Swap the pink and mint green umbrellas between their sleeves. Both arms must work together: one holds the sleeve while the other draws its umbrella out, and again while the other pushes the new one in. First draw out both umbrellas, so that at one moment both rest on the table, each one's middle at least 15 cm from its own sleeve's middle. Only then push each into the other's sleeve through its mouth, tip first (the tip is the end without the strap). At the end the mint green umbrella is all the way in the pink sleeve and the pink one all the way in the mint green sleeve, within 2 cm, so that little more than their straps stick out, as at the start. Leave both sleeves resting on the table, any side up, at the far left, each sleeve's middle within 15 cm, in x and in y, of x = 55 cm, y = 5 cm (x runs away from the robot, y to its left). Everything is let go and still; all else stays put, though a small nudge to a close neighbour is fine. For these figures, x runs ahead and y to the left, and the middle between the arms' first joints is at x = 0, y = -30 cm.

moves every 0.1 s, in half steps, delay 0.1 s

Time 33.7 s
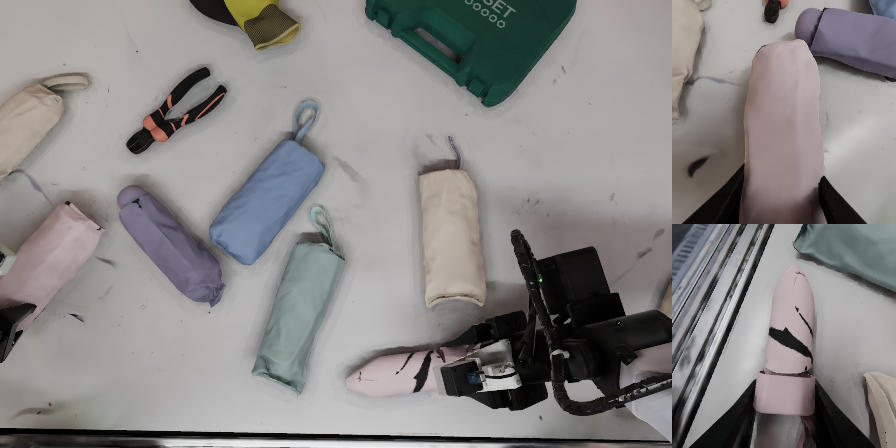C577 R537682244436576486480500598052 L405676269534580549581501442050

L502526496
L503528492
L505528490
L505528490
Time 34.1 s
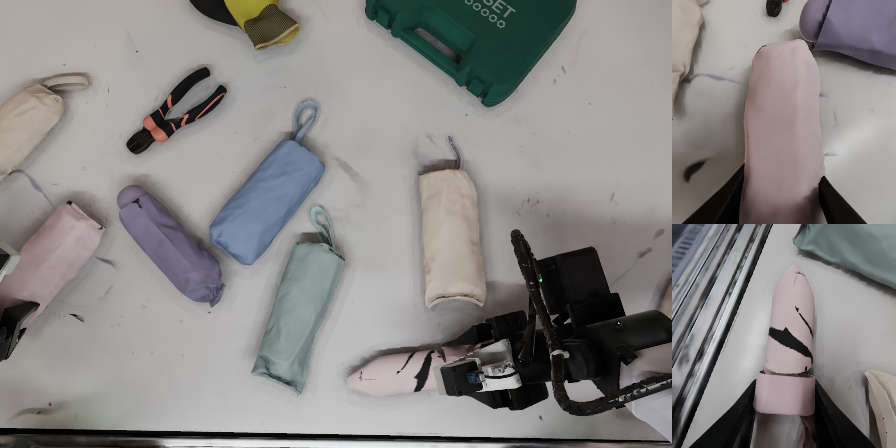C577 R537682244436576487480500598052 L404678269534580549581502442050

L505524492
L505518492
L505512492
L507510490
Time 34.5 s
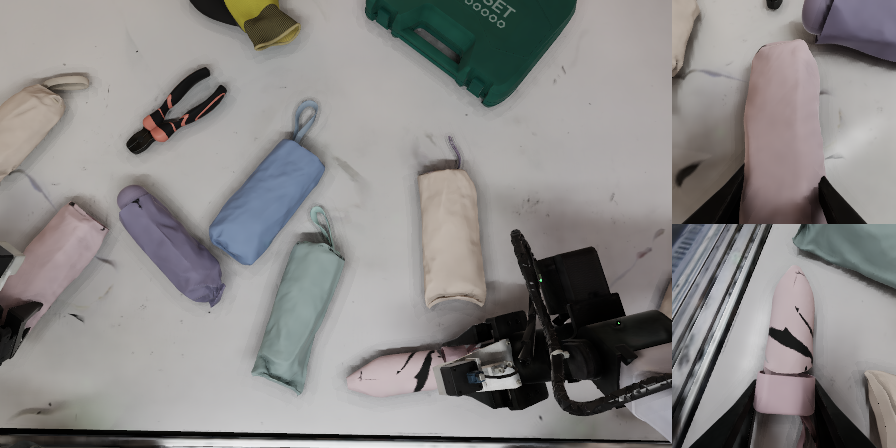C577 R537682244436576487480500598052 L404680270533580550581502442050

L509510487
L509508489
L504504494
hold
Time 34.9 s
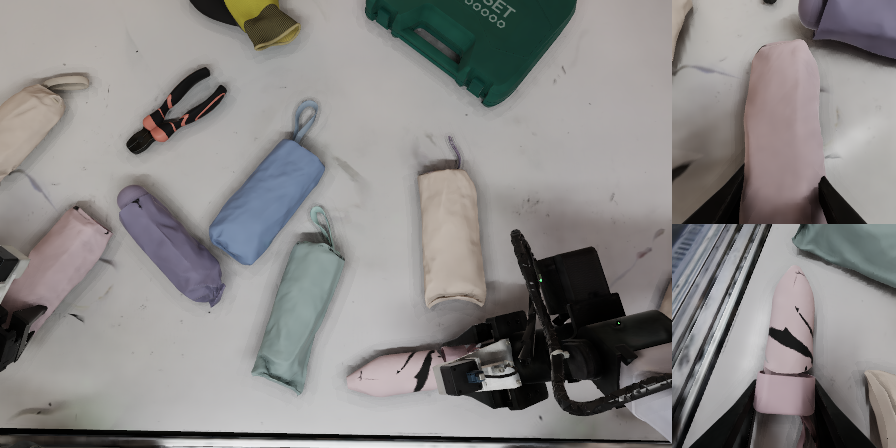C577 R537682244436576487480501598052 L405682268534581549582500442050

hold
hold
hold
R500498500500500502514 L500498500502500500514
hold
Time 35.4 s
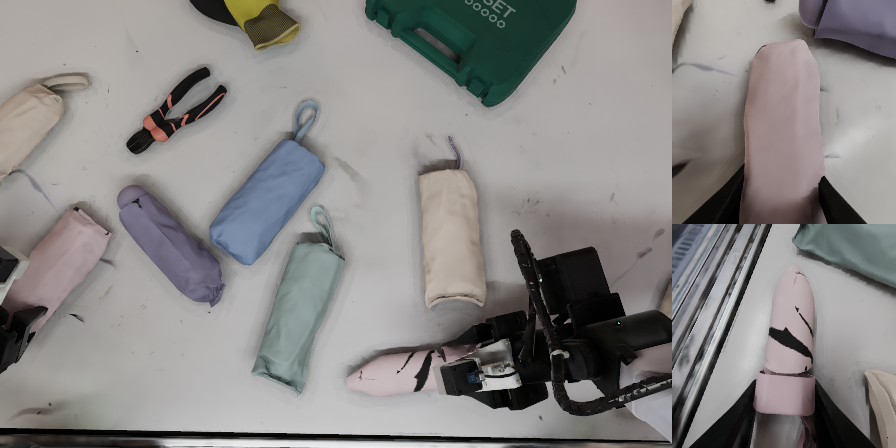C577 R537682244436576487480501598052 L405682268534581549582500443050

hold
R500500500500498500489 L500498502502500500490
R502502500500498498488 L502498502502500500489
R502502500500498498493 L502498502500500500494
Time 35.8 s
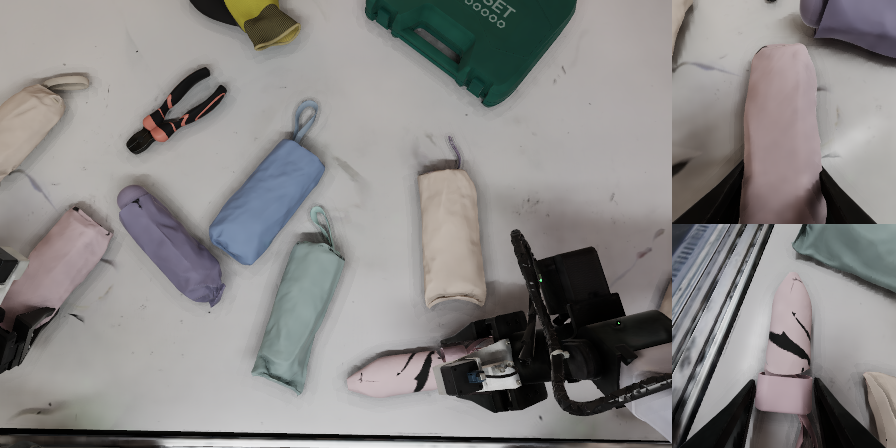C577 R536682244435575486480501598057 L405682268533581549582500443056

hold
hold
hold
R502502502500500498524 L500500500500502500527
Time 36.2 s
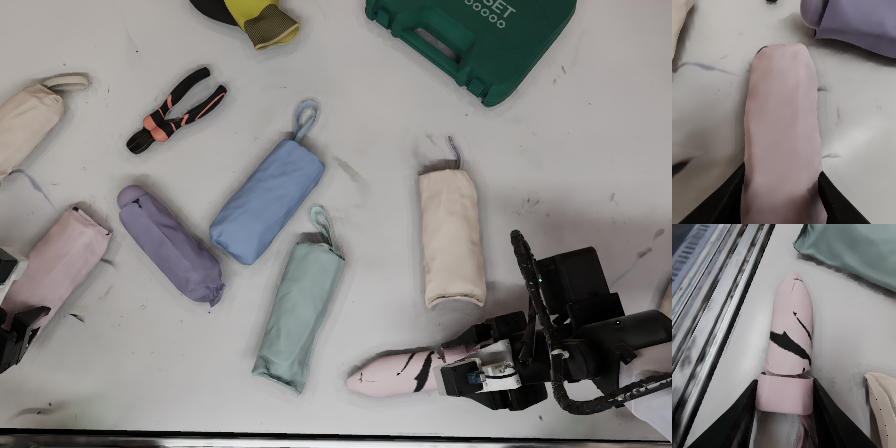C577 R536682244435575486479501598053 L405681268533580549583501444053

R502502502500500498524 L500500500500502500527
R502500502502500498513 L500500500500502500514
hold
hold
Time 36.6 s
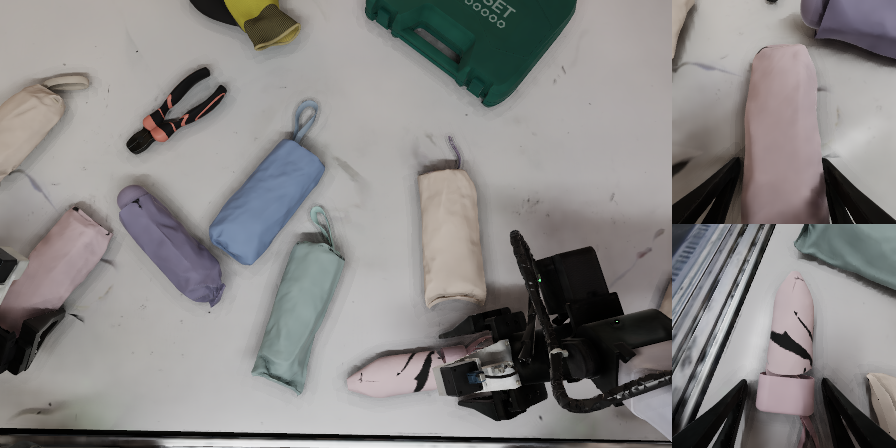C577 R536682244435575485479501598077 L405681268533580549583501444079

hold
R502474504 L498470502
R500448502 L498442502
R499410508 L510400499502498500500
R496386504496502500500 L528376494
R491404515488506499500 L563408478496494494500
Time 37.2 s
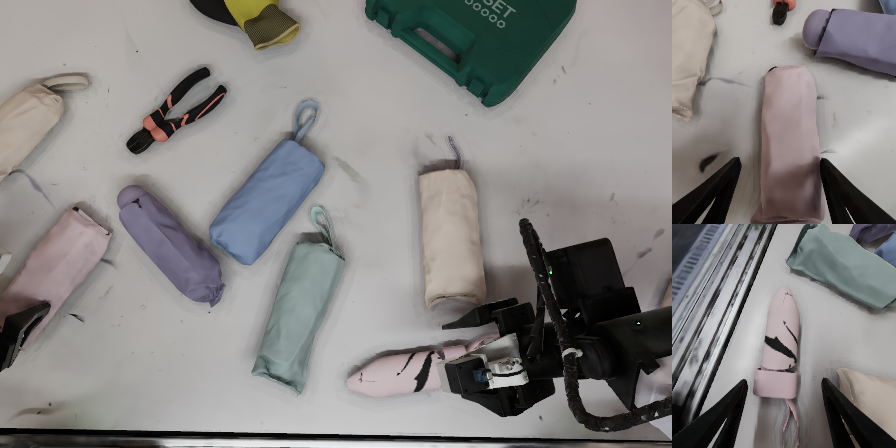C577 R536670248435575491479494598077 L404668270529579553582508443079

R485432521482508499500 L588448466489490489500
R480456527478510499500 L600486458483486485500
R483476519480508499500 L570506462481484487500
R478480533486510501500 L560512468483480491500
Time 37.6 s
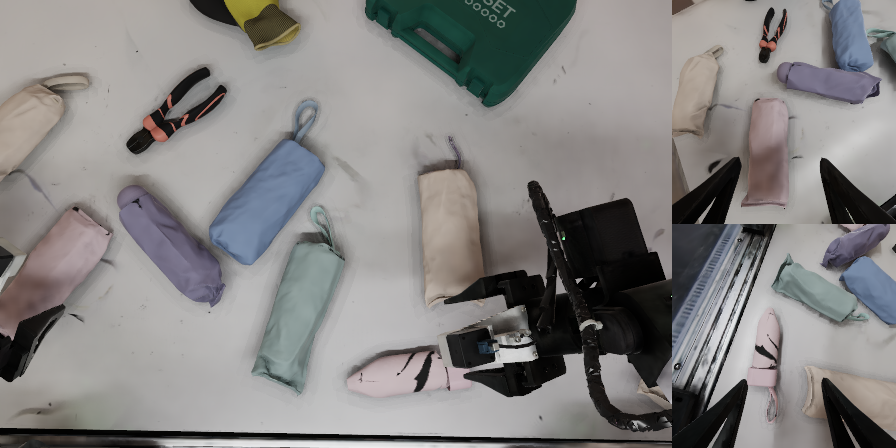C577 R534659255435575490482498598077 L419659267533578553580506441079

R473484546486510503500 L560514472486476493500
R466482564488512505500 L576514471488478495500
R469486554490510505500 L551508481492476497500
R467484554492512506500 L543508485490470499500
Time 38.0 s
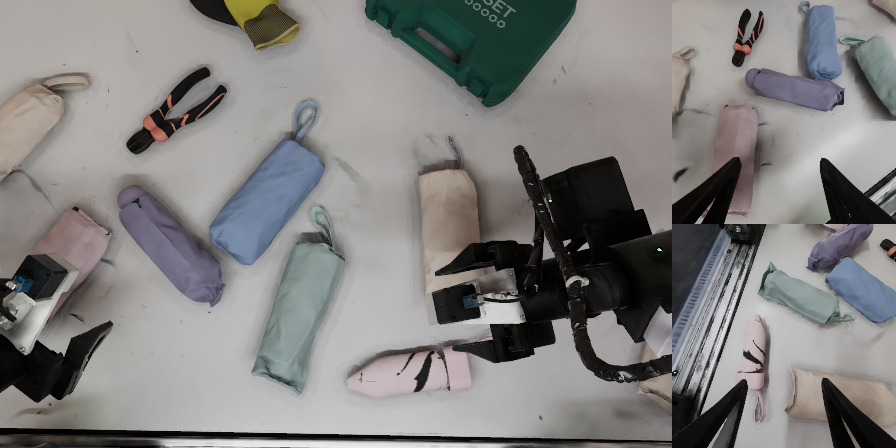C577 R531657262435575489486503599077 L431659263534579551581503441079

R464482560492512506500 L543512487490466499500
R459480575493512508500 L561508486494468500500
R464484562495510508500 L536504500498464500500
R464484558495510508500 L531500508500458502500
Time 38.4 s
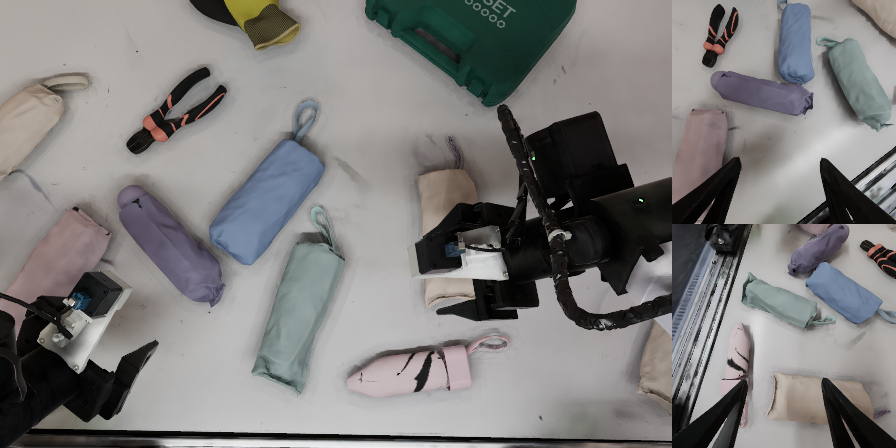C577 R526655273434575491492505600077 L445660256535582546580499440079

R462482561495510508500 L535498512504456502500
R457478573493512510500 L559496506506462502500
R465486556493510508500 L541490517510462497500
R469490544493508508500 L544480525514458495500
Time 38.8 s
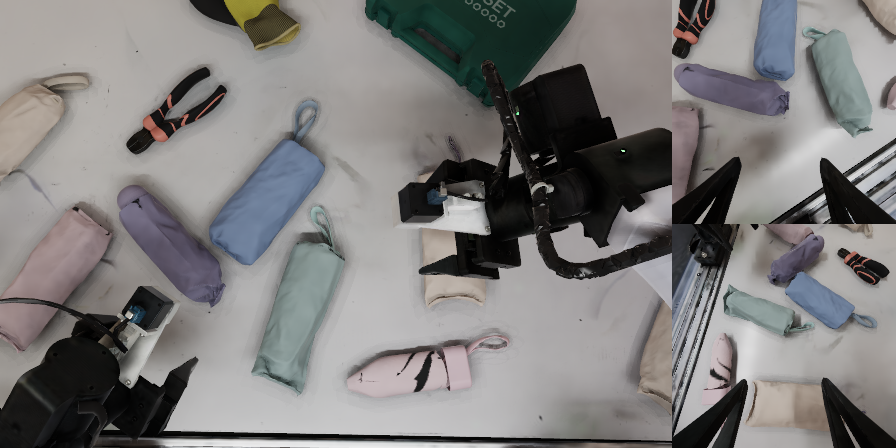C577 R523652282433574493496506600077 L453663252529585543583500444079

R472490536493508508500 L554468529517458491500
R468488540493508508500 L579466519517466491500
R474492530493506508500 L564470522515468489500
R479496515492504506500 L564470522515466487500
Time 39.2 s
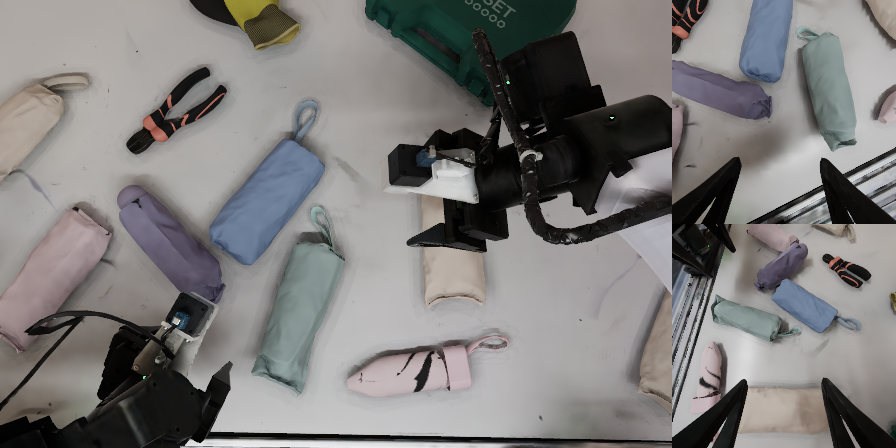C577 R520650289432573495500507600077 L463663250523586545587502451079

R484500503492502506500 L563470520515468487500
R486502501494500506500 L571470516515474489500
R486502501496500506500 L563474514515476489500
R486502501496500506500 L543474517515478489500
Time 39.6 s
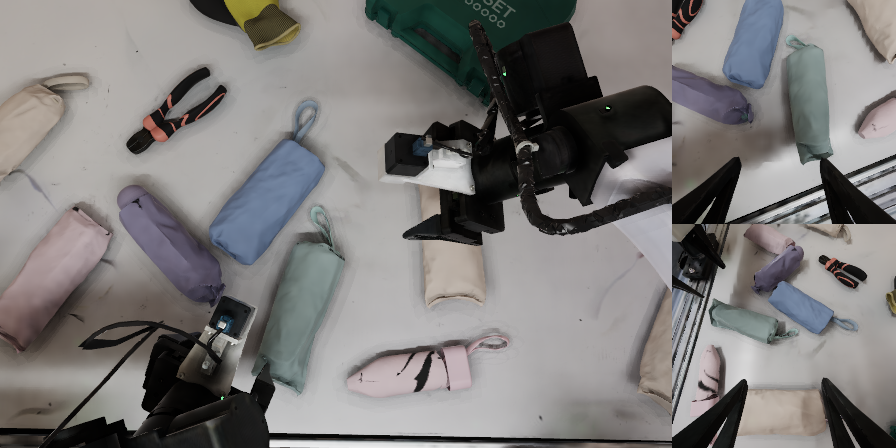C577 R520650290432573495501508600077 L474662249519586547591502459079

R486502501496500506500 L535476518513480491500
R488502503496500506500 L531478518513482491500
R492500502 L531480516512486493500
R496498504 L525482514512488495500
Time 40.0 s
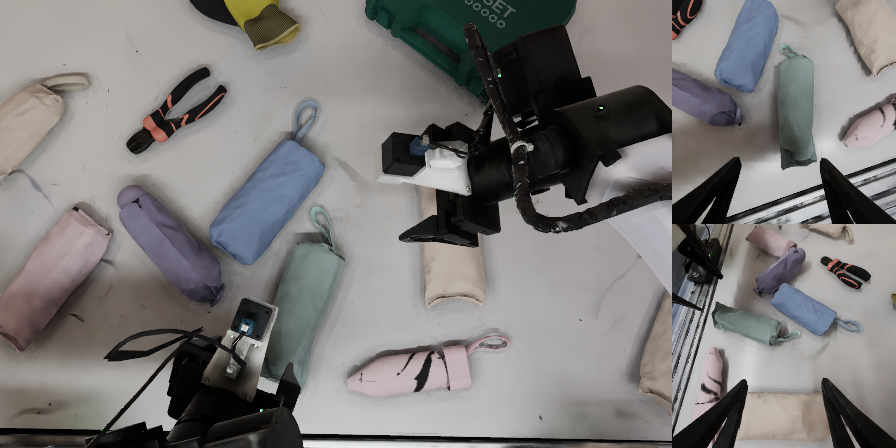C577 R518651290431572492501512599077 L479662249519585549593501463079

R498496504 L523482515512488495500
R498498504 L521484515512490495500
L521484515512490497500
L519484515512490497500
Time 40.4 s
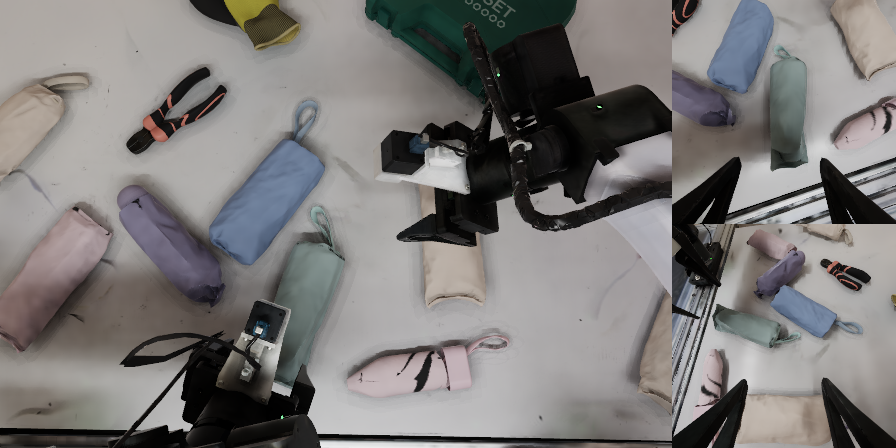C577 R518650290430571493501511599077 L481661249518585549594500465079

L515484515512490497500
L507486516512492497500
L501486518512492497500
L501486518512492499500
